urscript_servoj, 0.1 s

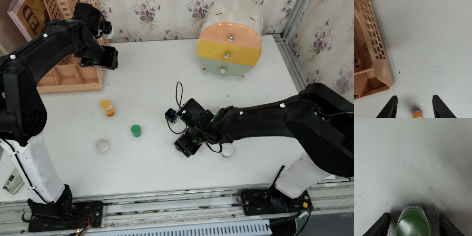R joints 47 93 39 -11 -1 0, 218 -54 18, 29 33 -90, 75 -66 0, 62. L joints -13 114 97 -46 1 2, 471 192 145, 44 -12 -89, -27 -96 0, 45. Camera -122 -8 718, 53 -3 -85, -7 -100 -1
servoj([0.8270, 1.6170, 0.6869, -0.1927, -0.0130, 0.0034]) # right
rq_move(75) # right
servoj([-0.2318, 1.9834, 1.6873, -0.8085, 0.0226, 0.0408]) # left
rq_move(124) # left

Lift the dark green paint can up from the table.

rq_move(73) # right
rq_move(125) # left
